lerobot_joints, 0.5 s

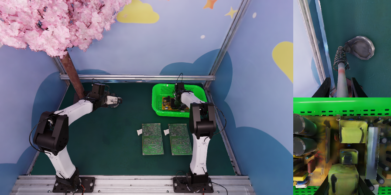R joints 4 123 91 -37 3 8, 485 -280 28, 34 -2 -94, -8 -100 -1, 37. L joints -14 106 72 -9 -5 85, 494 194 123, 73 -9 -68, -67 9 -74, 36. Camera -125 -54 879, 63 -1 -77, 0 -100 1
{"right_j1.pos": 4.1, "right_j2.pos": 122.6, "right_j3.pos": 90.8, "right_j4.pos": -37.0, "right_j5.pos": 2.6, "right_j6.pos": 7.8, "right_grip.pos": 41, "left_j1.pos": -14.0, "left_j2.pos": 106.0, "left_j3.pos": 72.2, "left_j4.pos": -9.4, "left_j5.pos": -5.2, "left_j6.pos": 84.8, "left_grip.pos": 39}

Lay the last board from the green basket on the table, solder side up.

{"right_j1.pos": 4.1, "right_j2.pos": 118.0, "right_j3.pos": 105.9, "right_j4.pos": -55.7, "right_j5.pos": 2.9, "right_j6.pos": 8.3, "right_grip.pos": 0, "left_j1.pos": -14.7, "left_j2.pos": 93.0, "left_j3.pos": 67.2, "left_j4.pos": -17.1, "left_j5.pos": -5.5, "left_j6.pos": 76.5, "left_grip.pos": 39}
